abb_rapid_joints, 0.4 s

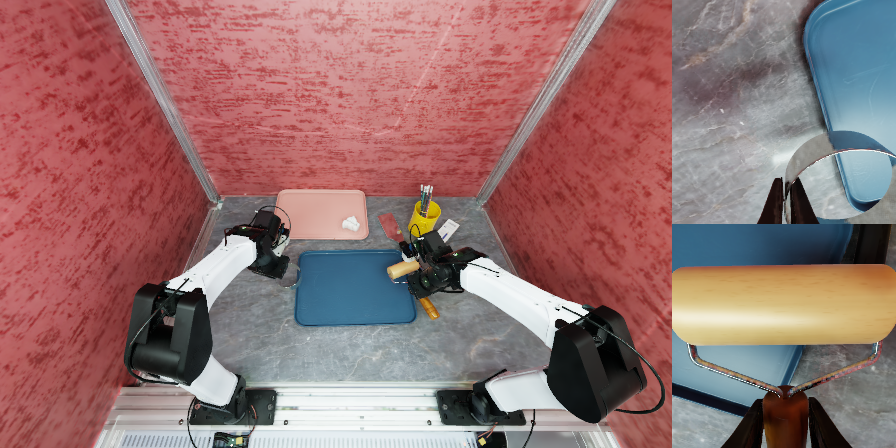R joints 23 86 57 -46 0 0, 284 -185 88, 23 9 -97, 39 -92 1, 28. L joints -10 95 68 -50 1 7, 332 236 96, 21 -6 -98, -30 -95 -1, 4. Camera -52 59 797, 63 -1 -77, 0 -100 1
T_ROB_R: MoveAbsJ [22.7,86.4,57.5,-46.2,-0.5,0.0], vmax, fine, tool0;
T_ROB_R: g_MoveTo 28.1;
T_ROB_L: MoveAbsJ [-10.5,94.8,67.9,-50.3,1.3,6.7], vmax, fine, tool0;
T_ROB_L: g_MoveTo 3.8;

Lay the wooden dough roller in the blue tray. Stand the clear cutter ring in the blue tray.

T_ROB_R: MoveAbsJ [25.8,91.5,61.3,-46.3,-5.5,-19.5], vmax, fine, tool0;
T_ROB_R: g_MoveTo 0.0;
T_ROB_L: MoveAbsJ [-22.7,97.0,66.7,-48.4,1.9,7.5], vmax, fine, tool0;
T_ROB_L: g_MoveTo 0.0;
